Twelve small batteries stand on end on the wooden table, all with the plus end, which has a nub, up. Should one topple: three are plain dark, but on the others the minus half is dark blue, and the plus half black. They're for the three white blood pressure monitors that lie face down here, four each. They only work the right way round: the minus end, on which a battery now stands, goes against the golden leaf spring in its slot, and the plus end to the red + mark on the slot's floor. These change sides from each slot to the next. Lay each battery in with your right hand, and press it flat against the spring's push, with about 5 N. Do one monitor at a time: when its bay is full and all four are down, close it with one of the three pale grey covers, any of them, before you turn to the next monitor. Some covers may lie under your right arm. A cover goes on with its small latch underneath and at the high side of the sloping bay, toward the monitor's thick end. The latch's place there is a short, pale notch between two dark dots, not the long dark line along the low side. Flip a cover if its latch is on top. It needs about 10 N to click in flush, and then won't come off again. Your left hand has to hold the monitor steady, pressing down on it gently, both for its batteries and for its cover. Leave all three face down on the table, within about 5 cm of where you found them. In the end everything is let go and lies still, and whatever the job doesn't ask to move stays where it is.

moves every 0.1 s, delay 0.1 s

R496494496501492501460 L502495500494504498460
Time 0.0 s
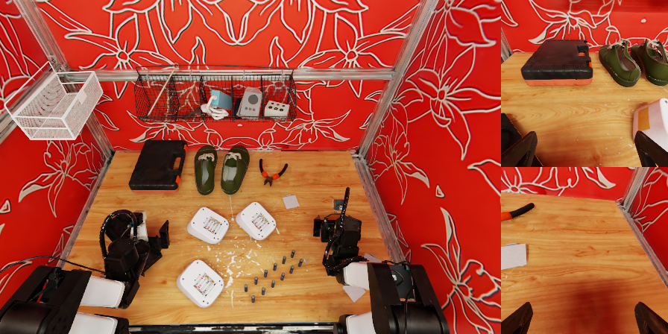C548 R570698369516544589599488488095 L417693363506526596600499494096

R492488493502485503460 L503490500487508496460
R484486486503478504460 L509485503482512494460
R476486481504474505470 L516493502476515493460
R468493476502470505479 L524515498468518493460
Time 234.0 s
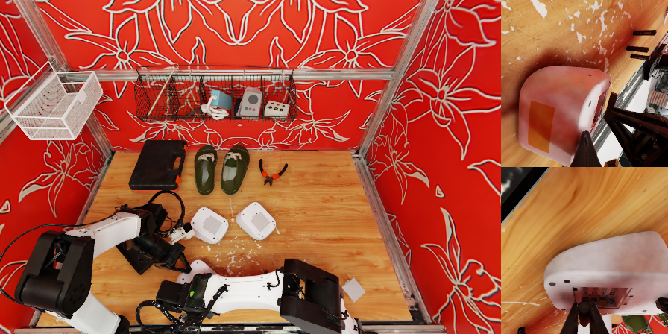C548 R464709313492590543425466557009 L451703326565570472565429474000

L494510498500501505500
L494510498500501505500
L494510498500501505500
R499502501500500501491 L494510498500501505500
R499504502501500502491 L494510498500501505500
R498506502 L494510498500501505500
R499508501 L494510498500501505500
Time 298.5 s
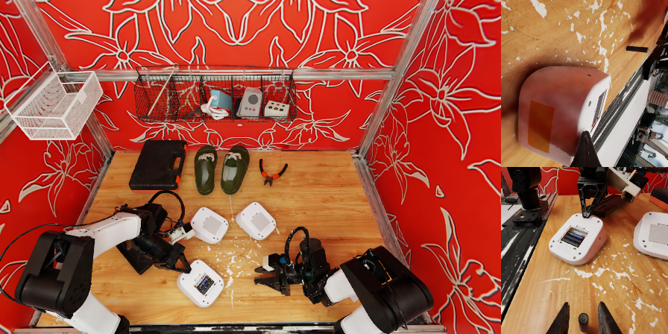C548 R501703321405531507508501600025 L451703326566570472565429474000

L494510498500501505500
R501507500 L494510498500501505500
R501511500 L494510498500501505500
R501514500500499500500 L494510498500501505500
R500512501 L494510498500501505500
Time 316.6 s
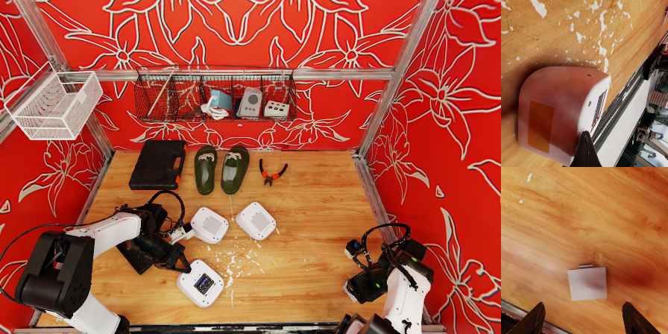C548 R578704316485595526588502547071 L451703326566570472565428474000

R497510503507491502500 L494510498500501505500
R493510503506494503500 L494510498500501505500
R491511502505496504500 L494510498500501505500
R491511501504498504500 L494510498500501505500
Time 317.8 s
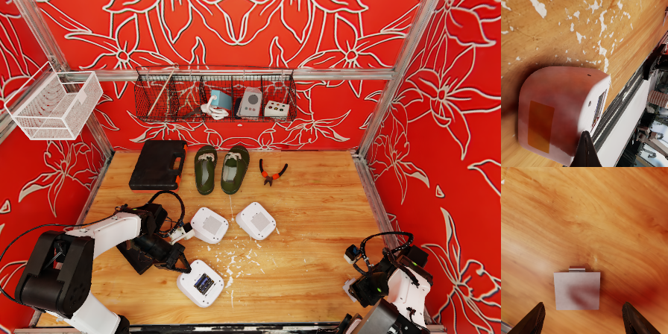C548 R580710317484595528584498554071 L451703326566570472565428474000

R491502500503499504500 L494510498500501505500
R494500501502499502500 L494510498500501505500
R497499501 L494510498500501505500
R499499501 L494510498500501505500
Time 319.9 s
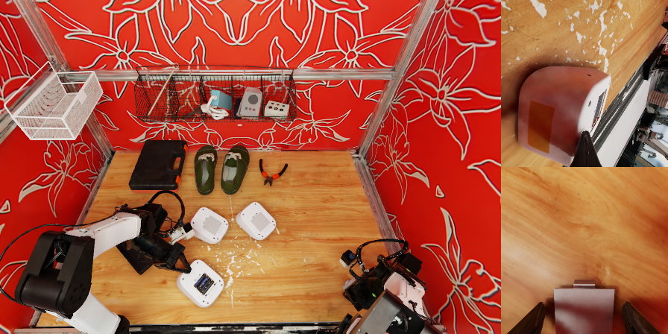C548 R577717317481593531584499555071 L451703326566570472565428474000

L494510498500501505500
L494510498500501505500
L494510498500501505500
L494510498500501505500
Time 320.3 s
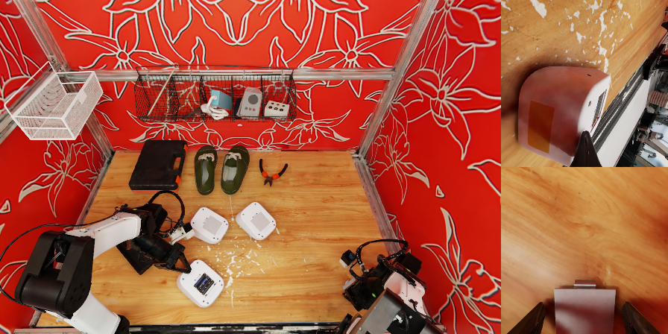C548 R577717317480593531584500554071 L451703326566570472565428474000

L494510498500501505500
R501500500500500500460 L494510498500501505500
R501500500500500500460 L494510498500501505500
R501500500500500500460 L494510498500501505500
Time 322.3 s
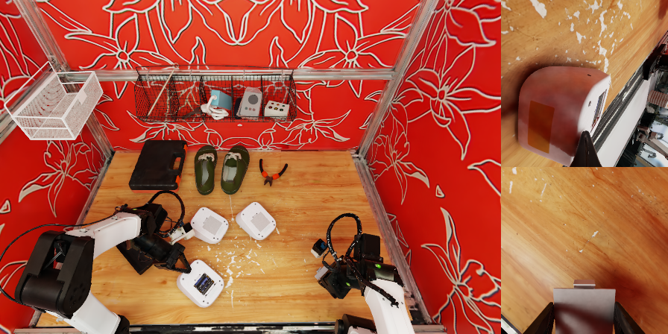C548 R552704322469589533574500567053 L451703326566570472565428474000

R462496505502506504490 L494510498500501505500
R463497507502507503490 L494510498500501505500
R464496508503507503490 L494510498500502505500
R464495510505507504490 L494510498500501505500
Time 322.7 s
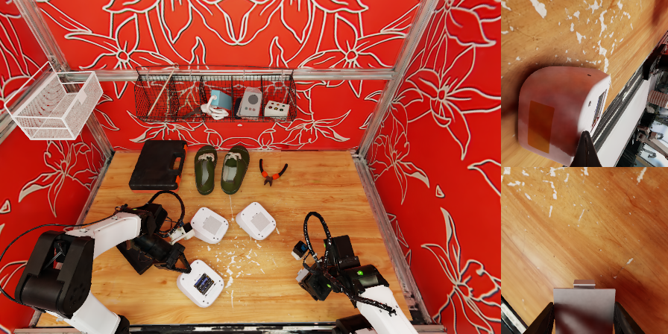C548 R537703320464588531570504571053 L451703326566570472565428474000

R463494511506507504490 L494510498500501505500
R461494512506507505490 L494510498500501505500
R460493513507506505490 L494510498500501505500
R458490514508506506490 L494510498500501505500
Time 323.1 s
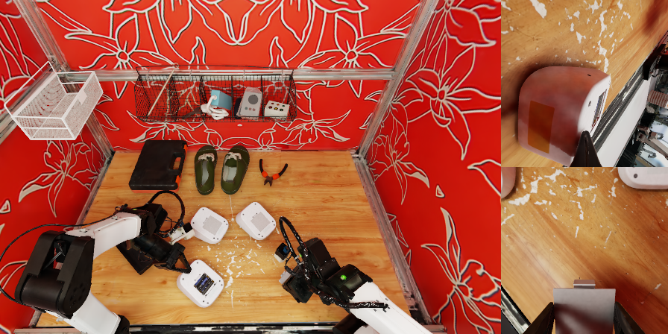C548 R525703319462587530568505573053 L451703326566570472565428474000

R455487515509506507490 L494510498500501505500
R452482516510505509490 L494510498500501505500
R450479518511505510490 L494510498500501505500
R448478517511504510490 L494510498500501505500
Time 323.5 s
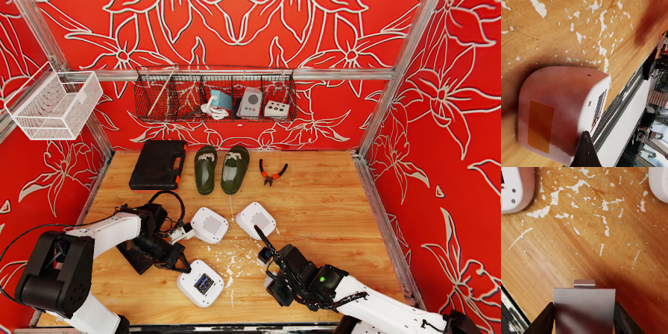C548 R513705317461587529566505575053 L451703326566570472565428474000

R447479515510503510490 L494510498500501505500
R447479513510503511490 L494510498500501505500
R447480512510503511490 L494510498500501505500
R446480510510502511490 L494510498500501505500
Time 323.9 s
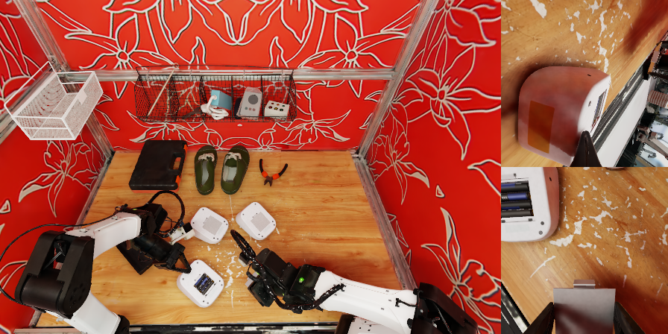C548 R499704317457585531564504577053 L451703326566570472565428474000

R445479509509502511490 L494510498500501505500
R445479508509502511490 L494510498500501505500
R445479506509502511490 L494510498500501505500
R446480505508501511490 L494510498500501505500
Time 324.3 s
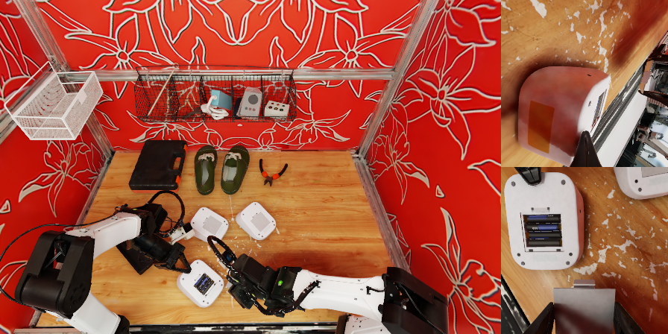C548 R485703316453582533561503579053 L451703326566570472565428474000

R449481504508501511490 L494510498500501505500
R460482506507502510490 L494510498500501505500
R465484505507502510490 L494510498500501505500
R468486505506502509490 L494510498500501505500
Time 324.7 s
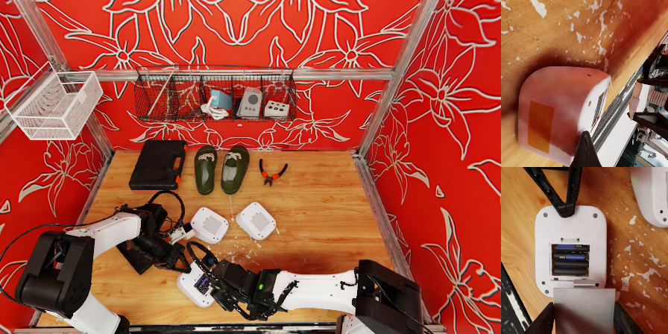C548 R473702315449579534558502581053 L451703326566570472565428474000

R468487504506502509490 L494510498500501505500
R473487504505502509490 L494510498500501505500
R479489506505503507490 L494510498500501505500
R483492508504503506490 L494510498500501505500
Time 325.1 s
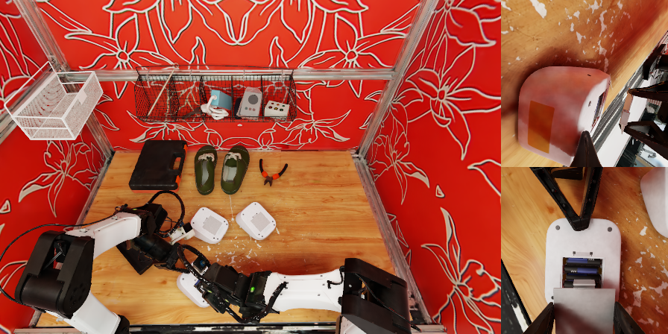C548 R468703315447578535557502582053 L451703326566570472565428474000

R483494509504503504490 L494510498500501505500
R484495508503503504490 L494510498500501505500
R486492508503503505490 L494510498500501505500
R487493507503503504490 L494510498500501505500
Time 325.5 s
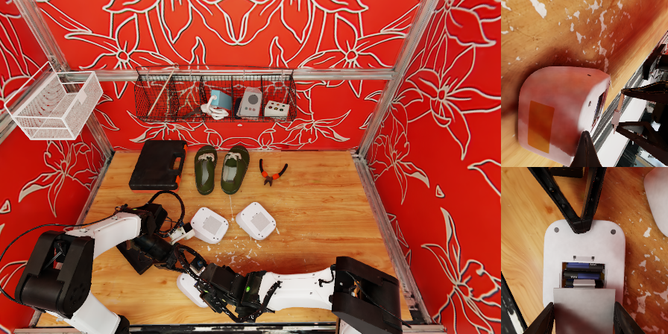C548 R466705315449579535557501582053 L451703326566570472565428474000

R487494508503503504490 L494510498500501505500
R486495508503503504490 L494510498500501505500
R488493508503503504490 L494510498500501505500
R489490507504503505490 L494510498500501505500
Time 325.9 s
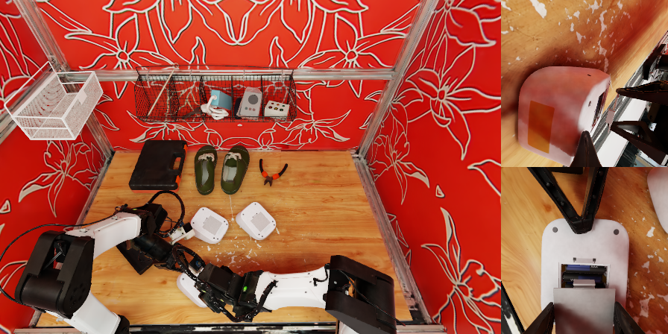C548 R466707316450580534557501582053 L451703326566570472565428474000

R489488507504503506490 L494510498500501505500
R489488507504503506490 L494510498500501505500
R489488507504503506490 L494510498500501505500
R490490506503503505490 L494510498500501505500
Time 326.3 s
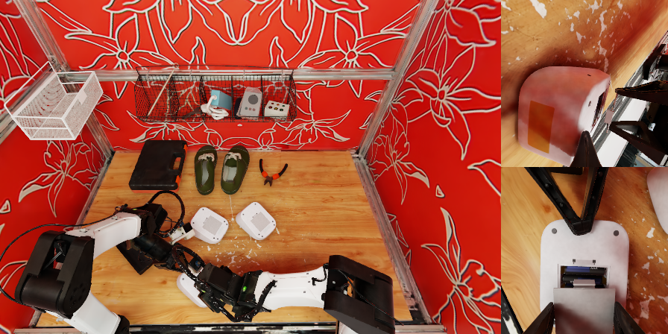C548 R465706316449579535558501582053 L451703326566570472565428474000

R492492504502502504490 L494510498500501505500
R496496502 L494510498500501505500
L494510498500501505500
R500502499 L494510498500501505500
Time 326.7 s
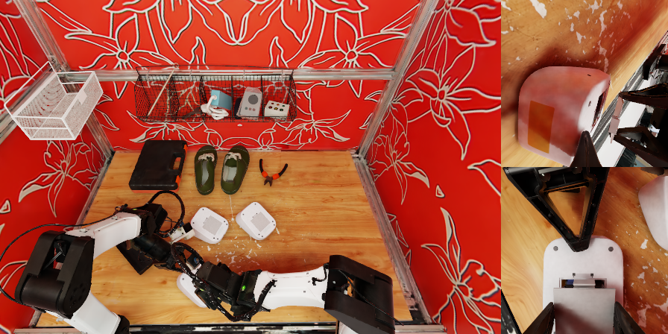C548 R463703318447575538560501580053 L451703326566570472565428474000

R501502498 L494510498500502505500
R501502498 L494510498500501505500
L494510498500501505500
L494510498500501505500
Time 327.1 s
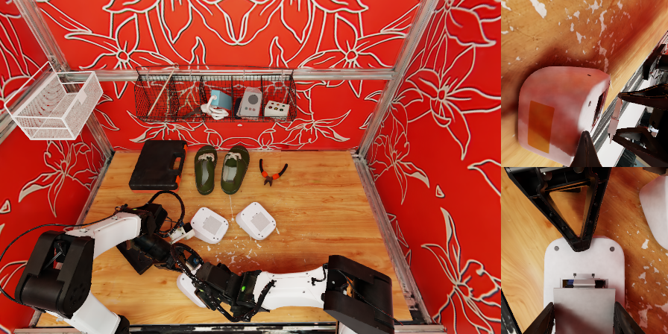C548 R463704318447576538560501580053 L451703326566570472565428474000

L494510498500501505500
L494510498500501505500
L494510498500501505500
L494510498500501505500
L494510498500501505500
R501505499500500498490 L494510498500501505500
R501508499499500497490 L494510498500501505500
R501510499499500497490 L494510498500501505500
R500510500499500497490 L494510498500501505500
R498509501 L494510498500501505500
R497506501500500498490 L494510498500501505500
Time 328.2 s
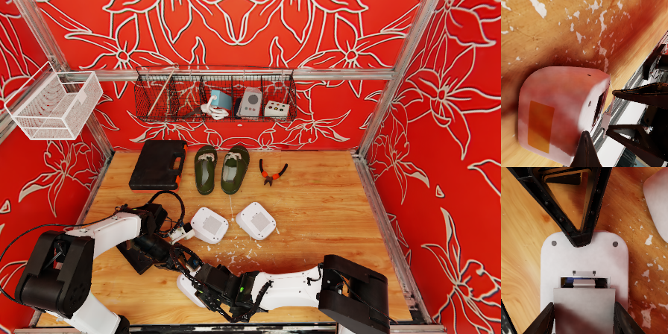C548 R463706317449577538560500580053 L451703326566570472565428474000

R497506502 L494510498500501505500
R498508502499500497490 L494510498500501505500
R499507501 L494510498500501505500
R500506500 L494510498500501505500
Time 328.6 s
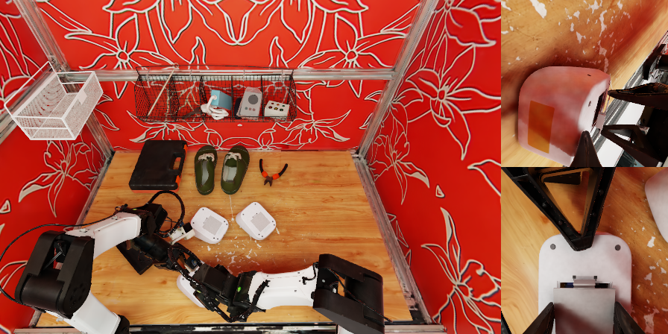C548 R462708318449577538560500580053 L451703326566570472565428474000

R502504500 L494510498500501505500
R502504500 L494510498500501505500
R502504500 L494510498500501505500
R502504500 L494510498500501505500
R502504500 L494510498500501505500
R502504500 L494510498500501505500
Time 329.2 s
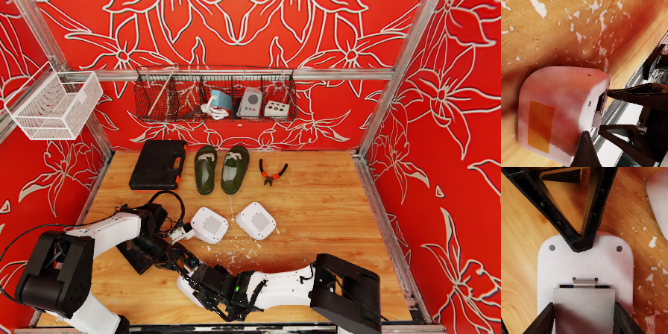C548 R461708318450578538560500580053 L451703326566570472565428474000

R502503500 L494510498500501505500
R502503499 L494510498500501505500
R502503499 L494510498500501505500
R502503499 L494510498500501505500
R502503499 L494510498500501505500
R502503499 L494510498500501505500
R501503499 L494510498500501505500
R502503499 L494510498500501505500
R502503499 L494510498500501505500
R502502499 L494510498500501505500
R502502499 L494510498500501505500
R502502499 L494510498500501505500
R502502499 L494510498500501505500
R502502499 L494510498500501505500
R502502499 L494510498500501505500
R502502499 L494510498500501505500
R502502499 L494510498500501505500
R502502499500500500518 L494510498500501505500
R502502499500500500518 L494510498500501505500
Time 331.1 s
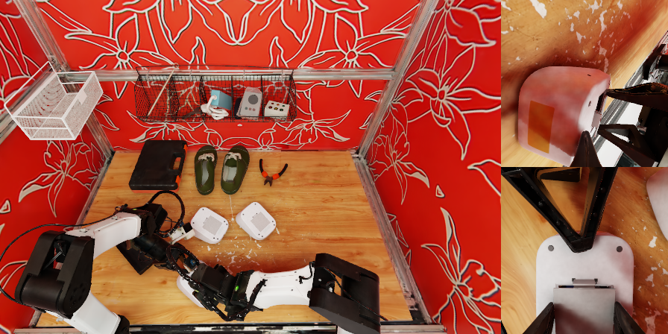C548 R461708318450578538560499580053 L451703326566570472565428474000

R502502499500500500516 L494510498500501505500
R500500500500500500500 L494510498500501505500
R500500500 L494510498500501505500
L494510498500501505500
L494510498500501505500
L494510498500501505500
L494510498500501505500
R500500500 L494510498500501505500
L494510498500501505500
L494510498500501505500
L494510498500501505500
L494510498500501505500
L494510498500501505500
L494510498500501505500
L494510498500501505500
L494510498500501505500
L494510498500501505500
R501494498 L494510498500501505500
R503489497 L494510498500501505500
R500485501501501503500 L494510498500501505500
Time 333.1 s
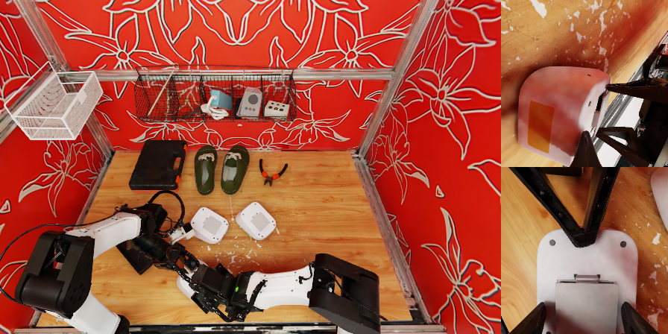C548 R462709317451579537559500580069 L451703326566570472565428474000

R497481506503502507500 L494510498500501505500
R495480507503502508500 L494510498500501505500
R495480507504501508500 L494510498500501505500
R494480507504501508500 L494510498500501505500
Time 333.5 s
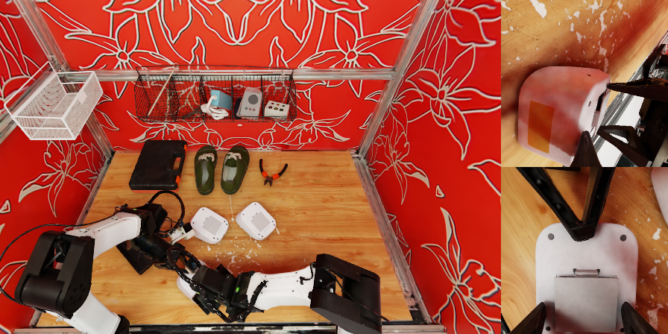C548 R463710317452580536560500580069 L451703326566570472565428474000

R494480507504501508500 L494510498500501505500
R493480507504501507500 L494510498500501505500
R493479507503501507500 L494510498500501505500
R492480507503501507500 L494510498500501505500
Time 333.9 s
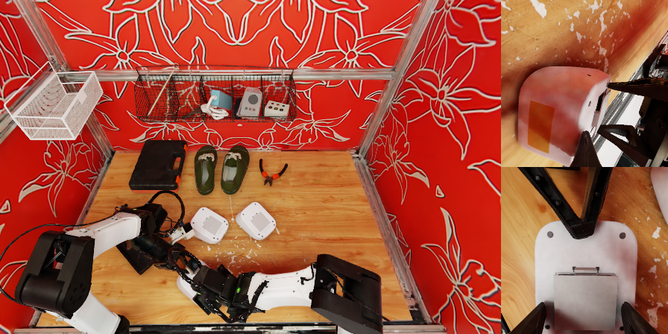C548 R463709316452580536560500580069 L451703326566570472565428474000

R493482506503501507500 L494510498500501505500
R493487505503501505500 L494510498500501505500
R495493504502501503500 L494510498500501505500
R498498502 L494510498500501505500
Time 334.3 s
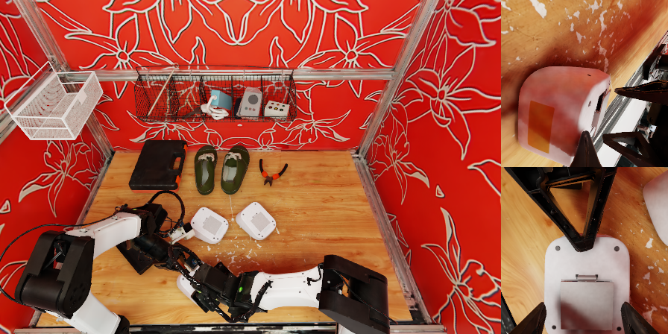C548 R462705317448576538560501580069 L451703326566570472565428474000

R499499501 L494510498500501505500
L494510498500501505500
L494510498500501505500
L494510498500501505500
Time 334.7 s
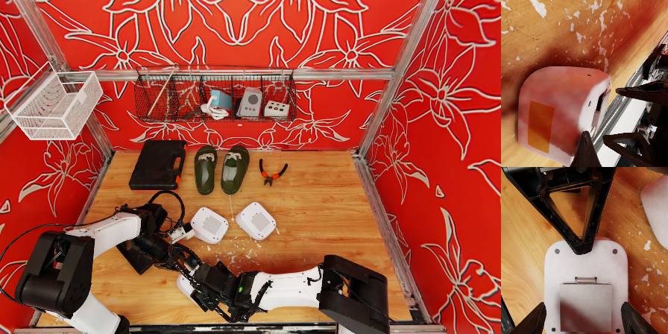C548 R462705318447575539560501580069 L451703326566570472565428474000

R499501502500500500460 L494510498500501505500
R498502503500500500460 L494510498500501505500
R497504504499500499472 L494510498500501505500
R497507504499500498493 L494510498500501505500
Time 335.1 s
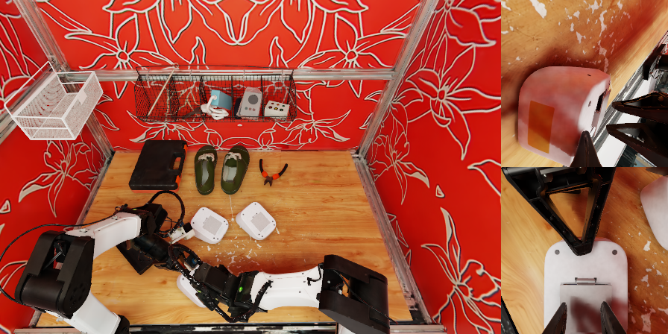C548 R461704318447575539561501580029 L451703326566570472565428474000

R496510503 L494510498500501505500
R495513502499500497500 L494510498500501505500
R498516501498500495500 L494510498500501505500
R500518501498500495500 L494510498500501505500
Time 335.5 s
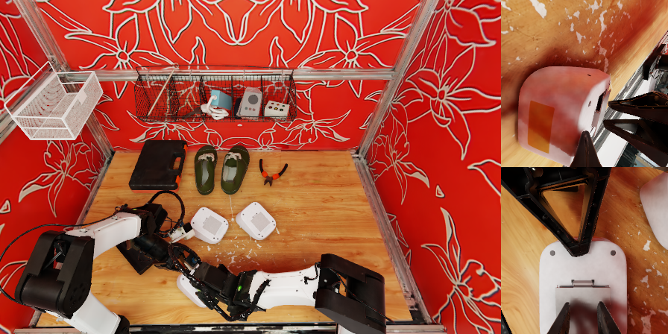C548 R461706319448576539561501579024 L451703326566570472565428474000

R506522500497500492500 L494510498500501505500
R511529498496500490500 L494510498500501505500
R511528498496500490500 L494510498500501505500
R515532496495500488500 L494510498500501505500
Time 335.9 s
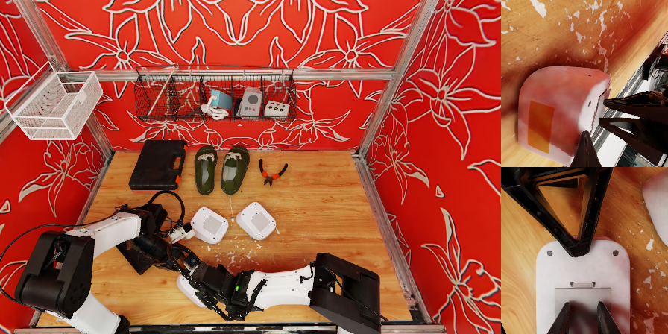C548 R461708319449577539561500579024 L451703326566570472565428474000

R519534495494500487500 L494510498500501505500
R521537494494500486500 L494510498500501505500
R522538494494500485500 L494510498500501505500
R524540493493500484500 L494510498500501505500
R526543493493500483500 L494510498500501505500
R528545492493500482500 L494510498500501505500
R530547492492500482500 L494510498500501505500
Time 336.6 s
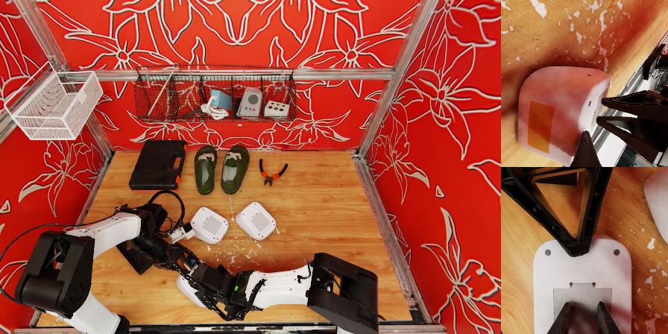C548 R461708319450577539561500579024 L451703326566570472565428474000

R531549491492500481500 L494510498500501505500
R532550491492500480500 L494510498500501505500
R532550491492500480500 L494510498500501505500
R532550491492500480500 L494510498500501505500
R532550491492500480500 L494510498500501505500
R532550491492500480500 L494510498500501505500
R532550491492500480500 L494510498500501505500
R532550491492500481500 L494510498500501505500
R532550491492500481500 L494510498500501505500
R532550491492500481500 L494510498500501505500
R524537493494500485500 L497503499500501503500
R517524496496500490500 L500497500500500500500
R516524496496500490500 L500497500
R509512498498500495500 L500493500
R501499500500500499500 L500489500
R501499500 L499489500
R501495500 L499490500
R501491500 L500490501
R503483504500503501500 L498480504506497499500
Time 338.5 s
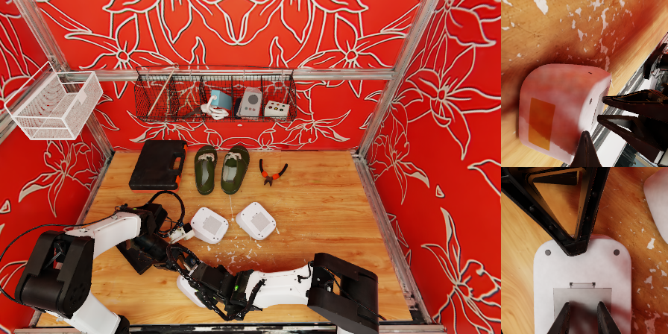C548 R461708319450578539561500579024 L451703325565570471566429474000

R504475508501505503500 L495470507510493499500
R508469517502507505500 L488462513514490498500
R511469525502509505500 L482459515514488497500
R515472531502509505540 L477463517513488496540
